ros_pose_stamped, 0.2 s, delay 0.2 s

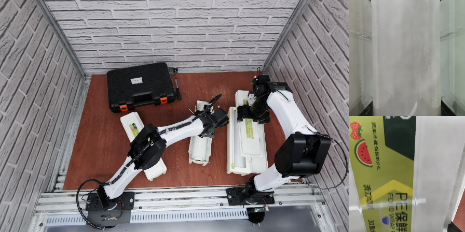R 303 -322 146, 6 -1 -100, -14 -99 0, 88. L 312 -121 48, 40 -8 -91, -22 -97 -1, 64. Camera -98 44 878, 51 -3 -86, -4 -100 1
right_pose: {position: {x: 0.3029, y: -0.3218, z: 0.1461}, orientation: {x: 0.997, y: -0.071, z: 0.028, w: 0.003}}
right_gripper: {position: 0.0875}
left_pose: {position: {x: 0.3124, y: -0.1214, z: 0.0484}, orientation: {x: 0.972, y: -0.110, z: 0.209, w: 0.019}}
left_gripper: {position: 0.0642}

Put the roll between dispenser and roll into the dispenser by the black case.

right_pose: {position: {x: 0.3027, y: -0.3219, z: 0.1459}, orientation: {x: 0.997, y: -0.071, z: 0.028, w: 0.003}}
right_gripper: {position: 0.0468}
left_pose: {position: {x: 0.3139, y: -0.1225, z: 0.0514}, orientation: {x: 0.973, y: -0.115, z: 0.202, w: 0.012}}
left_gripper: {position: 0.0230}
